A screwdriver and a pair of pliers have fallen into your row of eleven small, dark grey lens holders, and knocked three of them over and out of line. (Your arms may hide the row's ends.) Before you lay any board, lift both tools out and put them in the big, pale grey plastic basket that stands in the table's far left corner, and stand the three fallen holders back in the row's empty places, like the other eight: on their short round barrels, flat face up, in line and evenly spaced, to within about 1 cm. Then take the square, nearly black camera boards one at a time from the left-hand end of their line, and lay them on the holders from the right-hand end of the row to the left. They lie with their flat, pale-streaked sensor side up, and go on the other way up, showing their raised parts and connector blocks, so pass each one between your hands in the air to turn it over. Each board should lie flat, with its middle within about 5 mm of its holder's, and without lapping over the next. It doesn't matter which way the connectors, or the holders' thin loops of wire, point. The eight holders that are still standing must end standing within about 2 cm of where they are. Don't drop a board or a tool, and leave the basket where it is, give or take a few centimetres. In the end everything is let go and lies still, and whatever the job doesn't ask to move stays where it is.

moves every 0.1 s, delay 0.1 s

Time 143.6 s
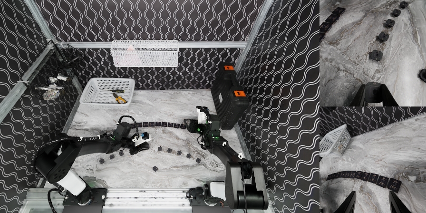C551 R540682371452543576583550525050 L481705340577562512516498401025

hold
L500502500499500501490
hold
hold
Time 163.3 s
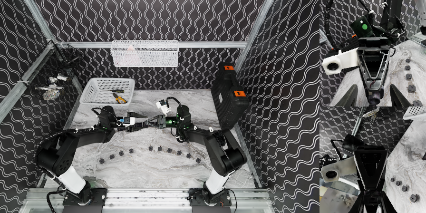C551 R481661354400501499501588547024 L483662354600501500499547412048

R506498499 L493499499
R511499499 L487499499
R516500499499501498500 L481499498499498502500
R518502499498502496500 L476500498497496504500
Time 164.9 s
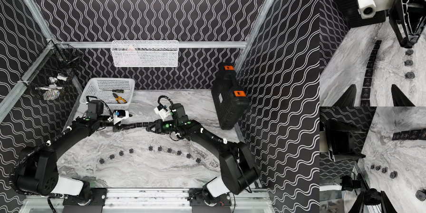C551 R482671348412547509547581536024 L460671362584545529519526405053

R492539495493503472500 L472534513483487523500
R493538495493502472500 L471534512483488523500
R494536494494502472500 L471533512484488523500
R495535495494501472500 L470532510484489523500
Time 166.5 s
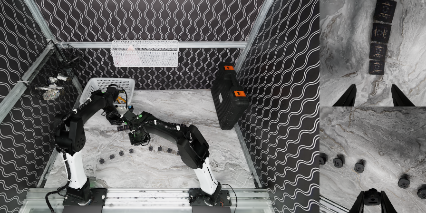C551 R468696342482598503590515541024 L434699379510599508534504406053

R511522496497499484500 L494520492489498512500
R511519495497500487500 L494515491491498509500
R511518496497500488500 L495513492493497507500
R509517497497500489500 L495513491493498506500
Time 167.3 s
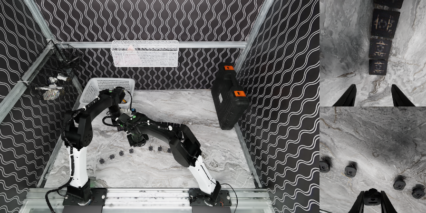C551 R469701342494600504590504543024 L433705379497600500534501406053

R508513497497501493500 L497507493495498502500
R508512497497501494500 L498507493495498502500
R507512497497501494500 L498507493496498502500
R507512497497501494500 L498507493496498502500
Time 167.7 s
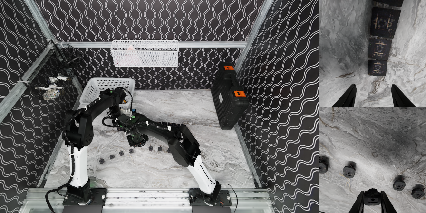C551 R469701342495600504590502543024 L433705378496600500534501406053

R506511497497501495500 L498506494496498501500
R505507498498501496500 L499505495497499501500
R503503498 L500503496
hold
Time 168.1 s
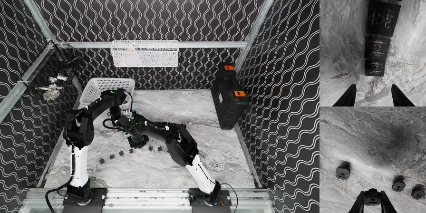C551 R471704341500600501590499543024 L432707377494600496536499407053

hold
hold
hold
hold
R495505503500500502500 L501506507503502499500
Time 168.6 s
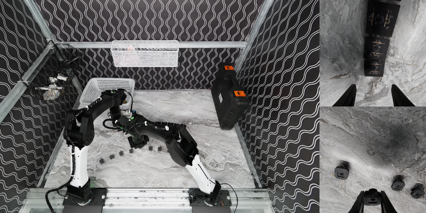C551 R471704341501600501590499543024 L433707377494600496536499407053

R490510506500500504500 L503511515505505498500
R490511506500500504500 L503512514505505498500
R493515504500500503500 L502517508503504499500
R496516502499500502500 L500520501500503500500
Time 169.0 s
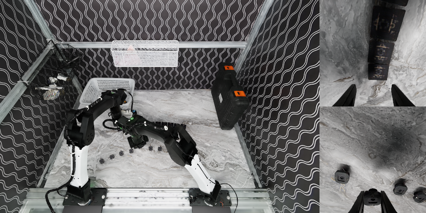C551 R469706342500600502590499543024 L433708380496600500534502406053

R499518501498500501500 L498521497498503500500
R502520499 L498519498498503500500
R504520497497500499500 L499516498
R504518496497500499500 L499514499
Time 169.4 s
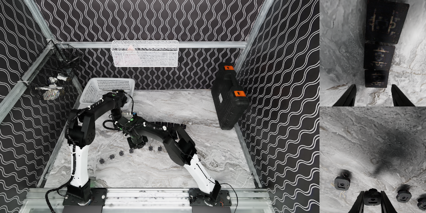C551 R469709343500600502590500543024 L433713378495600497533499406053

R504516496497500499500 L499514499499502500500
R503514497 L499511500
R505514496497500499500 L499510499
R507513495497500499500 L498509496
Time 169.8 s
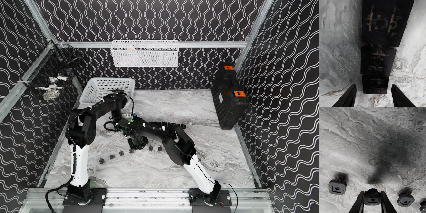C551 R469711342500600501590499543024 L433715377495600497533499406053

R507512495497500499500 L498508496
R505509496 L499505498
R502506498 L500501503
R501505498 L500501502
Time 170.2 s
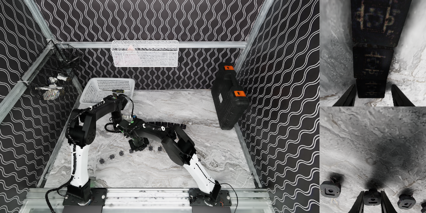C551 R471713341502600500590498543024 L432717376494600495533497406053

R501504498
R500503498
hold
hold
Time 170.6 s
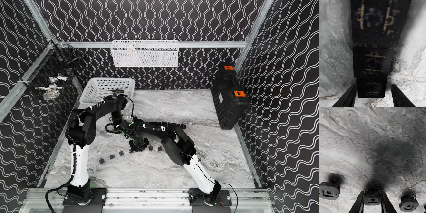C551 R471714341502600499590499543024 L432717376494600495533497405053

hold
R501501500500500500529 L500501501500501500478
R501501500500500500529 L500501501500500500478
R501500501500500500519 L500500500500500499487
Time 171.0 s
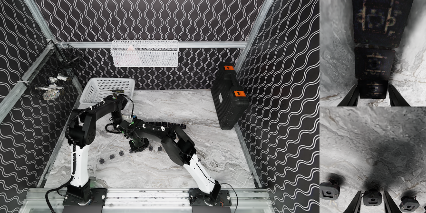C551 R471715341502600499590499543051 L432717376494600497531499405037

R500498501 L500500499499500500495
R500498501 L500500499499500500495
R499498501 L501500499499500500495
R499492501 L498494499499500500505
R499486501 L496488498
R499475501 L494478498501500498500
R499464501 L493468497502499495500
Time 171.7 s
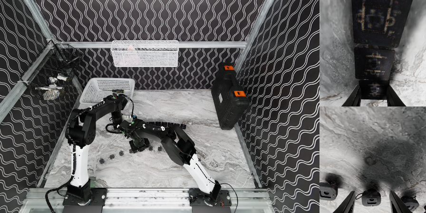C551 R471714341502600499590499543051 L432717376494600496530498405037

R499460500500501508500 L494458497507498489500
R500460499500503515500 L496451497512497483500
R504460499500505521506 L505452494514499478500
R502459503501506525506 L516456497516501476500
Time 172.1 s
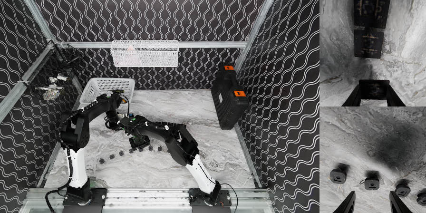C551 R473705341494600497591506540054 L430707372505600501533499406037

R499462506502505528507 L526461498517503474500
R498464508502505529500 L530464498517504474500
R498466508503504530505 L531464498518505473500
R498465509503504530500 L531462500518505473500
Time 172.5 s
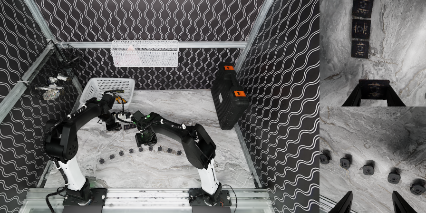C551 R478698342472596497591527532061 L436699368527595512530503405037

R498464510505503531505 L531460501519505473500
R498462511505502532500 L532459501519506472500
R499461510506501532500 L532459500519507472500
R499460511506500532500 L532458500519508472500
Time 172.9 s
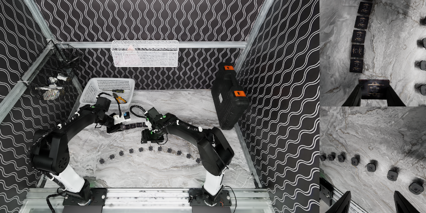C551 R483692344449586501583549526065 L445693364549584521526509404037

R500459510508499532500 L532457500518509472500
R501458510508498532500 L532456499518509472500
R502457510509498532500 L532455498518510472500
R502455510510497532500 L533454496518511472500
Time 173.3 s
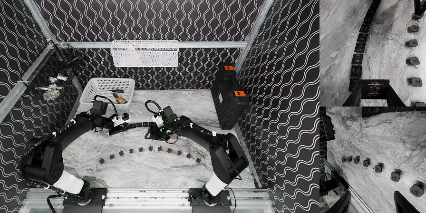C551 R487686347429570505569568524065 L453686361569568526522515404037

R504454509511496532500 L534453495518512473500
R505453508512495532500 L534452493518513473500
R506451508513494532500 L535451492519514473500
R507450508513494532500 L535450490519515474500
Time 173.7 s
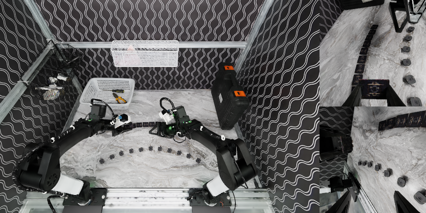C551 R492679350413549509550583527065 L461680359584548525516522404037

R507448507514493531500 L534450490519516474500
R508446506515492530500 L534449490519517475500
R501448504516490527500 L533452490519517476500
R495452502516489524500 L532457490518517477500
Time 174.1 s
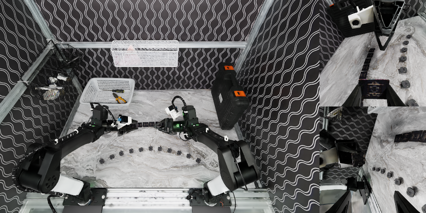C551 R495670355404524511527591533065 L471670356595525517509533406037

R487463498514488520500 L530467492515516480500
R483475496512488517500 L528472494514515482500
R487482495509491512500 L519475496513511486500
R484483494509493509500 L514477497511508489500
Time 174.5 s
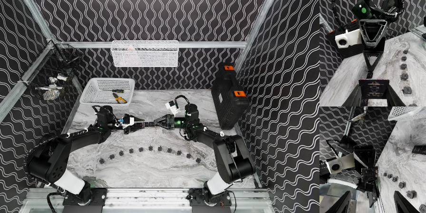C551 R492666356400508505509591541065 L480667354599509505501539408037

R484483494508495507500 L510477498510506491500
R483486494507495506500 L510481498509505492500
R485489497506497505500 L509484499507504494500
R488490499505498504500 L507484501506503495500
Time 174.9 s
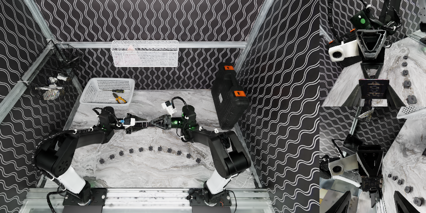C551 R487664355400504500503590543065 L483666353600504501499543410037

R488488500506499503500 L504484501506502496500
R488488501506500503500 L503484502505501496500
R489488502505500503500 L503485502505501497500
R490487504505501503500 L503486502504501497500
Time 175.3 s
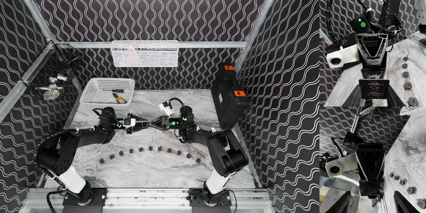C551 R485665353400503498502590543065 L483664353600502500499545411037

R490487505505501503500 L502489502504500498500
R492486504506501503500 L501493501
R494487504506501502500 L500498501
R496487504506501502500
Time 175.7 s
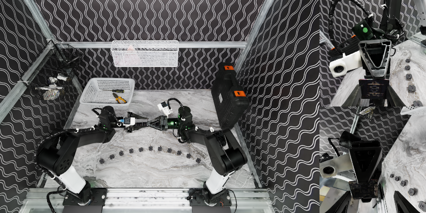C551 R484665353400503498502590543065 L484662354600501499499548412037

R496487504506501502500
R496487503506501502500
R496488503505501502500
R497490502505501502500
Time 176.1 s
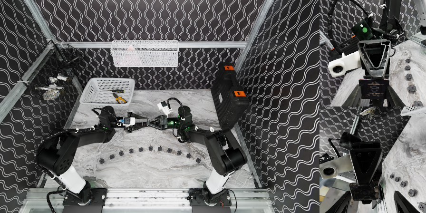C551 R483663354400502498501590544065 L484662354600500499499548412037

R498492501504501502500
R499494500503500502500
R500495500
R500497500
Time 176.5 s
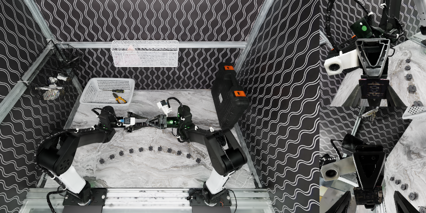C551 R482662355400501499500588548065 L484662354600500499499548412037

hold
hold
hold
hold
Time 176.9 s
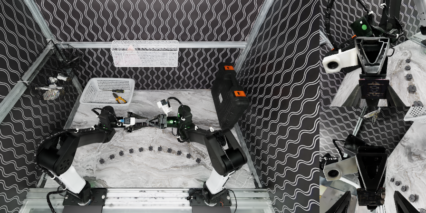C551 R482661355400500499500587548065 L484662354600500499499548412037

hold
R498502498
R497502496
R497502496
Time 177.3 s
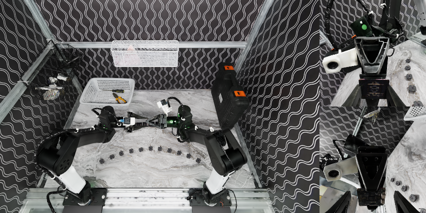C551 R482661354400500499500588548065 L484662354600500499499548412037

R498502497
R500502498
R500502499
R500502499
R500502499
R500502499
R501502499
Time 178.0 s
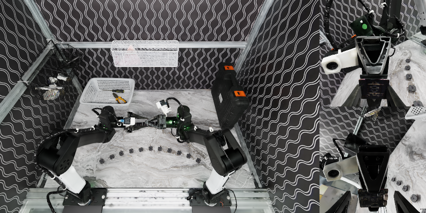C551 R481661354400500498499588548065 L484662354600501499499548412037

R501502499
R501502499
R501502499
hold
hold
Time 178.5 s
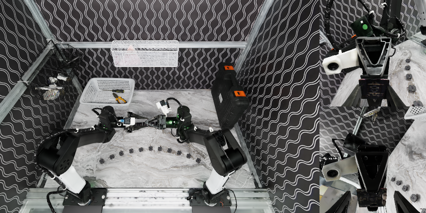C551 R482662354400500499500588547065 L484662354600501499499548412037

hold
hold
hold
R500499499501500500467
R500499499501500500467
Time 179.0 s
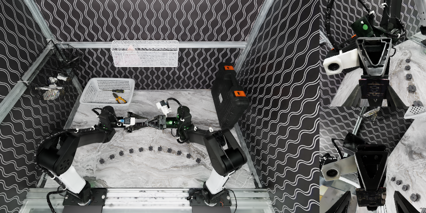C551 R482662354400501499500588547052 L484662354600501499499548412037

R500499500501500500480
R500499500500500500495
hold
hold
R500500500500500500506 L500499500500501500521
